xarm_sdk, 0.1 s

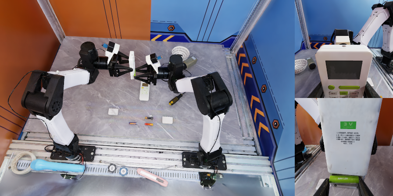R 347 27 193, -9 100 0, 100 9 -3, 43. L 352 58 246, -1 -100 0, -100 1 3, 54. Camera -162 -40 842, 50 2 -86, 6 -100 1
right.set_servo_cartesian([346.8, 27.1, 192.6, -92.6, -88.3, 7.7])
right.set_gripper_position(394)
left.set_servo_cartesian([351.5, 57.8, 246.4, 96.0, -88.0, -6.5])
left.set_gripper_position(501)

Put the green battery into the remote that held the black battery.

right.set_servo_cartesian([347.1, 31.0, 192.7, -92.2, -88.4, 7.0])
right.set_gripper_position(367)
left.set_servo_cartesian([352.1, 59.0, 246.2, 96.3, -88.2, -6.2])
left.set_gripper_position(118)
